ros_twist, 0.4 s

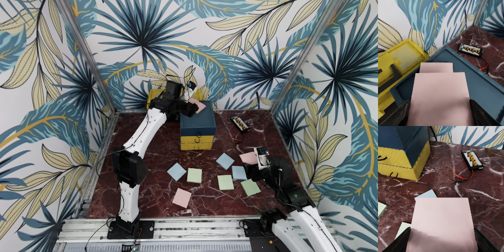R 239 -248 177, 80 20 -57, 24 -97 1, 75. L 502 35 293, 60 -54 -59, -68 -74 -1, 75. Camera -101 67 882, 62 -3 -78, -2 -100 2

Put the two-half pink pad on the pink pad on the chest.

right_twist: {linear: {x: 0.000, y: 0.000, z: 0.000}, angular: {x: 0.00, y: 0.00, z: 0.00}}
right_gripper: {position: 0.064}
left_twist: {linear: {x: 0.006, y: 0.003, z: -0.002}, angular: {x: 0.00, y: 0.01, z: 0.01}}
left_gripper: {position: 0.065}
